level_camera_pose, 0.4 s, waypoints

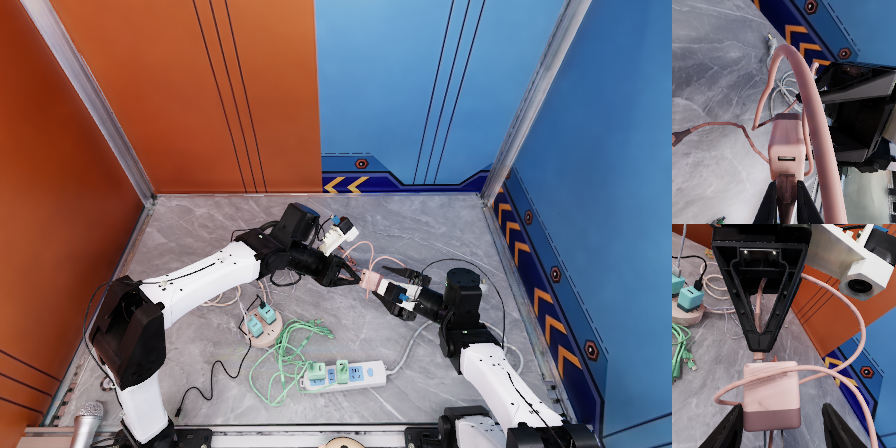R 103 682 415, -76 23 60, 38 -60 71, 56. L 36 673 419, 83 55 -3, 38 -61 -69, 15. Camera 875, 0 76 65, 100 0 0
R526671354424523560538440571056 L509668355583555497538439431015

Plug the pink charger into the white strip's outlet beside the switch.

R537672358428542556534452580057 L508670353576565498543447427000
